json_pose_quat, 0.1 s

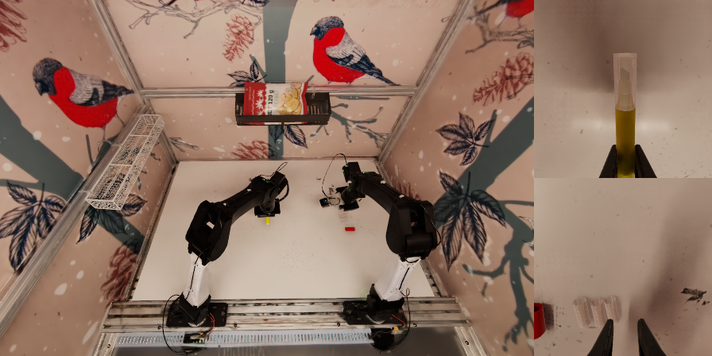R 399 -262 64, 20 7 -98, 96 20 21, 22. L 354 62 71, 18 0 -98, 6 -100 1, 14. Camera -118 64 881, 64 0 -77, -1 -100 0
{"right": {"position": [0.399, -0.262, 0.064], "rotation": [0.053, 0.628, 0.771, 0.091], "gripper": 0.022}, "left": {"position": [0.354, 0.062, 0.071], "rotation": [0.003, 0.996, 0.030, 0.088], "gripper": 0.014}}

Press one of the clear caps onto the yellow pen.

{"right": {"position": [0.357, -0.298, 0.042], "rotation": [-0.002, 0.630, 0.777, -0.008], "gripper": 0.021}, "left": {"position": [0.351, 0.083, 0.066], "rotation": [-0.055, 0.980, 0.172, 0.081], "gripper": 0.000}}
